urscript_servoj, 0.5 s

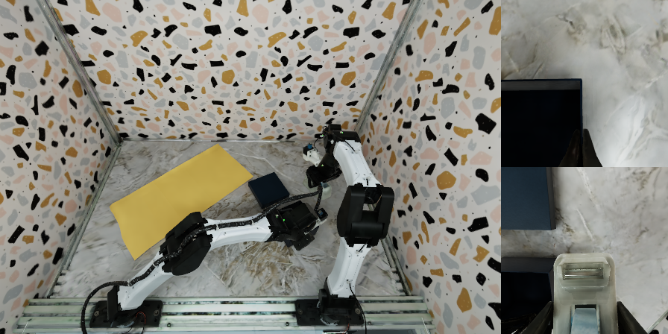R joints -4 111 102 -74 -6 -29, 395 -311 141, 12 9 -99, 44 -90 -3, 54. L joints -68 139 114 -28 -3 -3, 234 -262 50, 26 -55 -80, -90 -43 0, 2. Camera -145 -44 875, 64 -3 -77, -1 -100 2
servoj([-0.0662, 1.9410, 1.7719, -1.2860, -0.1019, -0.5105]) # right
rq_move(106) # right
servoj([-1.1896, 2.4313, 1.9949, -0.4927, -0.0479, -0.0489]) # left
rq_move(248) # left

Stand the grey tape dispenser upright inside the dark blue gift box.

servoj([-0.0684, 1.8985, 1.8031, -1.2705, -0.0970, -0.5132]) # right
rq_move(144) # right
servoj([-1.1914, 2.4066, 2.0108, -0.5282, -0.0531, -0.0504]) # left
rq_move(119) # left
